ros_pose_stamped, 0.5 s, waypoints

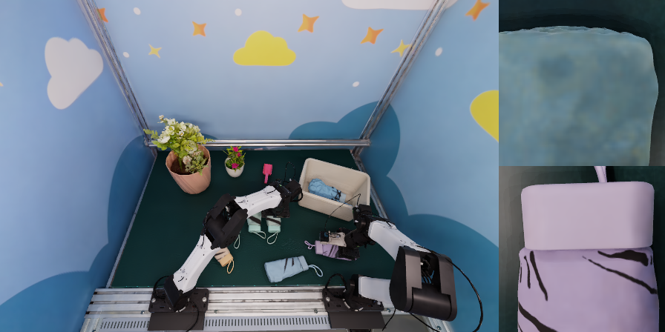R 175 -299 25, 5 23 -97, 98 -18 1, 51. L 335 -53 23, 23 1 -97, 0 -100 -1, 71. Camera -131 66 898, 65 -1 -76, -1 -100 1
right_pose: {position: {x: 0.1747, y: -0.2988, z: 0.0247}, orientation: {x: -0.762, y: -0.636, z: -0.094, w: 0.074}}
right_gripper: {position: 0.0509}
left_pose: {position: {x: 0.3350, y: -0.0531, z: 0.0228}, orientation: {x: -0.993, y: 0.002, z: -0.118, w: 0.006}}
left_gripper: {position: 0.0712}

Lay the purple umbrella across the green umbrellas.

right_pose: {position: {x: 0.1687, y: -0.2971, z: 0.0370}, orientation: {x: -0.763, y: -0.635, z: -0.085, w: 0.084}}
right_gripper: {position: 0.0097}
left_pose: {position: {x: 0.3235, y: -0.0418, z: 0.0719}, orientation: {x: -0.994, y: -0.013, z: -0.109, w: 0.019}}
left_gripper: {position: 0.0716}
